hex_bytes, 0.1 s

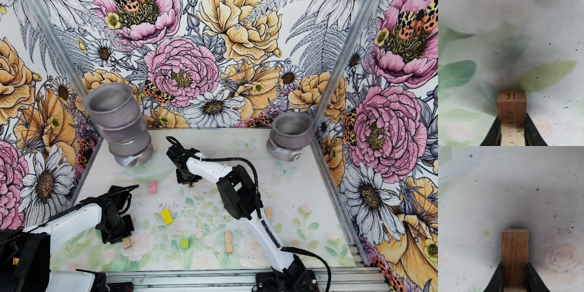R -127 843 541, -7 95 30, 97 0 22, 24. L -350 846 287, 0 100 -1, 88 0 47, 24. Camera 862, 0 75 66, 100 0 0

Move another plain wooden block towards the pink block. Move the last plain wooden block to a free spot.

80080080080080080073180080080080080080074F
